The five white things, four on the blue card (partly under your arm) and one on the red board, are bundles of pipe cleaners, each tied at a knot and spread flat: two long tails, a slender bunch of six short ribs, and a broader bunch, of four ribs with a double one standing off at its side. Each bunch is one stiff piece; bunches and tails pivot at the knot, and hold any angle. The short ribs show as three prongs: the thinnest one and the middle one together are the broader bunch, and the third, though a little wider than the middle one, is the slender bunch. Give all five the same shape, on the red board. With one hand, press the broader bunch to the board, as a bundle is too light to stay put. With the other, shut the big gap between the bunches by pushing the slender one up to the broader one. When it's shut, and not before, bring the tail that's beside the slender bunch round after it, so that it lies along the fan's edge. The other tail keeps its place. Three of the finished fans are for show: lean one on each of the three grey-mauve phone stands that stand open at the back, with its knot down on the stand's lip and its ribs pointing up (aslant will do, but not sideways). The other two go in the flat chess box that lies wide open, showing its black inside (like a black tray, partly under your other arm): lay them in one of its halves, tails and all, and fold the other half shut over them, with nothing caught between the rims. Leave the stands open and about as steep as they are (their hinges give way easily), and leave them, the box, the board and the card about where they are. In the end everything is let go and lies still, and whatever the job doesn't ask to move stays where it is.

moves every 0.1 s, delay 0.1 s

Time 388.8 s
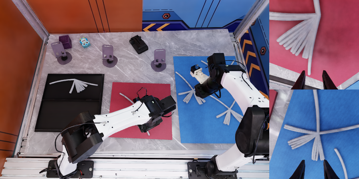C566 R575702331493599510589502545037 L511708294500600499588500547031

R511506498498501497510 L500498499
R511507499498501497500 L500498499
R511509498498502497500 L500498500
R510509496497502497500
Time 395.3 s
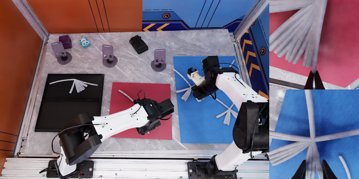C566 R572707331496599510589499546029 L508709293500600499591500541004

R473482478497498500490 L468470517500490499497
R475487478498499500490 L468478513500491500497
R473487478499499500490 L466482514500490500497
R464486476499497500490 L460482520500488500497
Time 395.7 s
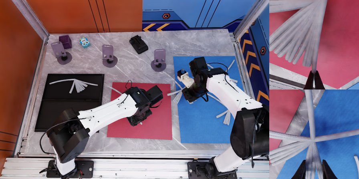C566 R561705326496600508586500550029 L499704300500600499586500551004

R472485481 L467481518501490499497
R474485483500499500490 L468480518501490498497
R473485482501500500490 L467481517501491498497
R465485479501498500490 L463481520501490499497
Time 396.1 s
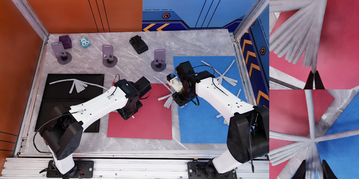C566 R549705322495600507584500554029 L489704308499600498579502562004

R472485482 L469481517502491498497
R474485484501499501490 L470481517502491498497
R473485485501500501490 L469481516502491499497
R466485484501499501490 L464481521502490499497
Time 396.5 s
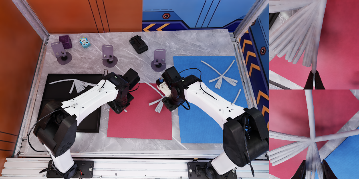C566 R538705317495600506581500558029 L480704315499600498571502570004

R471485487 L470481517502491499497
R471485489500499501490 L469481517502491499497
R471489489499499500490 L469480518502491499497
R465490485499498499490 L465480523502490499497
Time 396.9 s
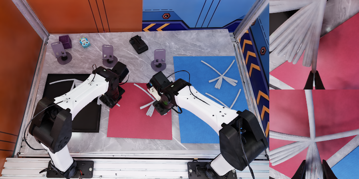C566 R527704313493599508579501561029 L471704321500600498563502578004

R473490486 L471480520502492499497
R478492488499499499490 L472481520502492499497
R480494490500500499490 L471485519501491500497
R476497490500499499490 L465487523500489500497
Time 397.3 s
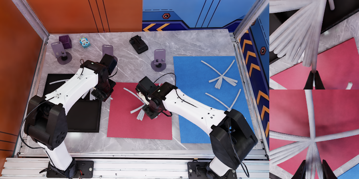C566 R516704309493600507576501564029 L462701329501600500554499584004

R481495491 L471488517500491500497
R489497496 L470488517500491500497
R497500501 L470487517499491500497
R498504502 L467487523500490500497
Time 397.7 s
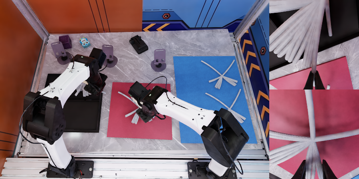C566 R510706306494600506575501566029 L453701336501600500544499590004

R500504500 L472488517500491500497
R502501498 L473490512499492500497
R503497498 L478490509499493500497
R503495498 L479490511499493500497
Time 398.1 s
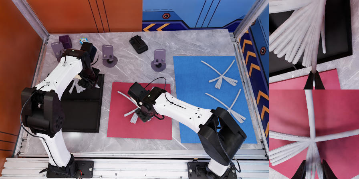C566 R509709307493599507576501565029 L445701343501600501535499594004

R504495498 L480491510500493500497
R504495498 L482490508500493500497
R504495497 L487490504500495500497
R503495498 L491492502500497500497
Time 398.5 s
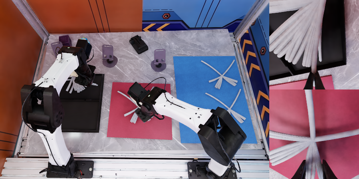C566 R510709307493600507576501565029 L440702347501600501530499595004

R502495498 L493495500
R501495499 L494497500
R499495501 L493499500
R499495501 L493500501
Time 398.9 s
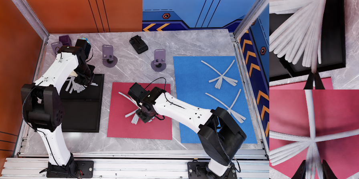C566 R511709306495600506576500565029 L439703347501600500529500596004

R498495502 L493500500
R498495502 L494499498
R498495502 L494498497
R498496502 L494496497
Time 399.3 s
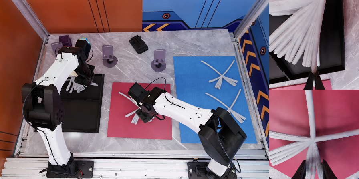C566 R511708306495600506576500565029 L439705348501600501529499596004

R498497502 L494495497
R499499501 L495495496
L495495496
L496495496
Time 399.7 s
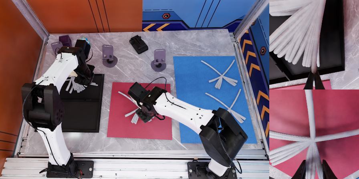C566 R510708306494600506576500565029 L438705348501600501528499596004

L497495496
L498495496
L500495497
L500495499
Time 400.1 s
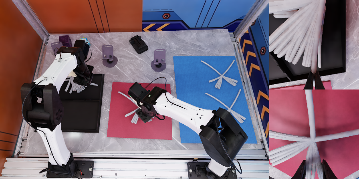C566 R510708306494600506576500565029 L437705347501600500528500596004

L500495500
L500495501
L500495501
L500495502
L500496502
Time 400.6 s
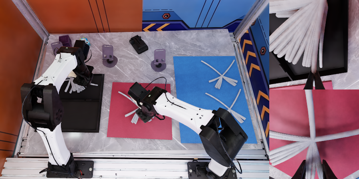C566 R510708306494600507576500565029 L437704347501600499528501596004

L500497501
hold
hold
hold
